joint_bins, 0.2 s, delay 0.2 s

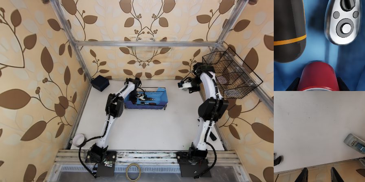R joints -6 123 130 -87 0 -94, 436 -349 196, 18 -2 -98, 98 -3 18, 31. L joints -25 145 131 -75 0 67, 444 99 31, 1 1 -100, -100 3 -1, 48. Camera -134 60 880, 63 1 -77, 1 -100 0

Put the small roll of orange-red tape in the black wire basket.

128 128 128 128 128 128 85 128 128 127 128 128 128 83
